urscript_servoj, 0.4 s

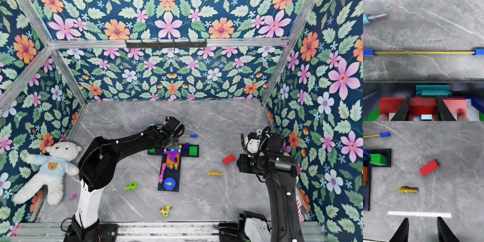R joints -13 54 53 -64 -17 -5, 218 -305 179, 45 18 -88, -1 -98 -21, 37. L joints -43 121 91 -33 -18 -35, 403 2 61, 51 -5 -86, -7 -100 2, 33. Camera -119 -67 883, 62 1 -78, 0 -100 -1
servoj([-0.2190, 0.9391, 0.9330, -1.1152, -0.2882, -0.0900]) # right
rq_move(153) # right
servoj([-0.7489, 2.1197, 1.5856, -0.5840, -0.3175, -0.6169]) # left
rq_move(164) # left

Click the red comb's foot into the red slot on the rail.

rq_move(152) # right
servoj([-0.7639, 2.1324, 1.6144, -0.5682, -0.2839, -0.6111]) # left
rq_move(193) # left
